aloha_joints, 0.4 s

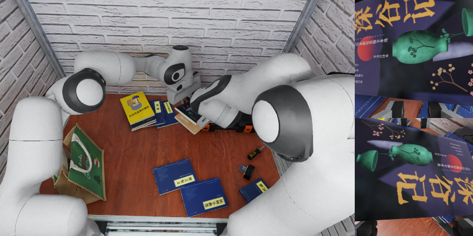R joints 16 4 -2 -147 40 166 -23, 483 -208 168, 25 22 -94, 69 -72 2, 77. L joints -1 53 -43 -80 27 119 137, 602 -96 158, -12 -13 -98, -69 72 -1, 24. Camera -115 -40 891, 63 -1 -78, 1 -100 3
[-0.011, 0.930, -0.752, -1.395, 0.464, 2.078, 2.383, 0.31, 0.284, 0.078, -0.041, -2.567, 0.705, 2.897, -0.405, 0.99]

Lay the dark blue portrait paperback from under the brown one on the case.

[-0.028, 0.951, -0.771, -1.400, 0.445, 2.070, 2.376, 0.32, 0.283, 0.122, -0.015, -2.510, 0.840, 2.898, -0.514, 1.00]
